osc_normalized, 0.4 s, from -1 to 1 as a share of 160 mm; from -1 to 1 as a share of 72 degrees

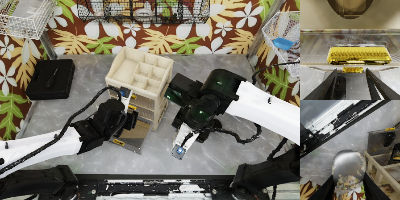R 131 -99 210, 9 11 -99, 50 86 14, 55. L 272 94 139, 80 -34 -50, -40 -92 -1, 67. Camera -149 17 761, 60 0 -80, 0 -100 0

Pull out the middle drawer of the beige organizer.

[-0.005, -0.007, -0.003, -0.003, 0.002, 0.000, 0.71, 0.001, -0.001, 0.009, -0.006, -0.001, -0.001, 0.46]
